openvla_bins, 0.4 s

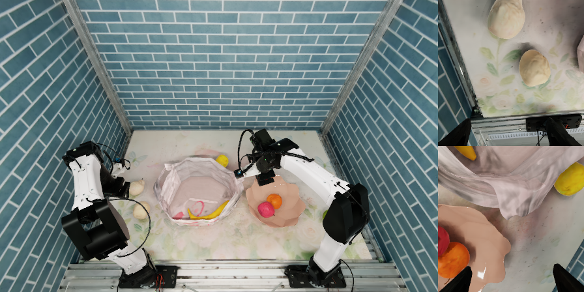R 155 112 864, -15 41 90, -32 -88 35, 87. L -391 189 781, 1 67 75, 99 8 -8, 86. Camera 886, 0 -65 -76

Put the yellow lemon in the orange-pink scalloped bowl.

95 85 186 91 139 221 248 128 128 128 128 128 128 232
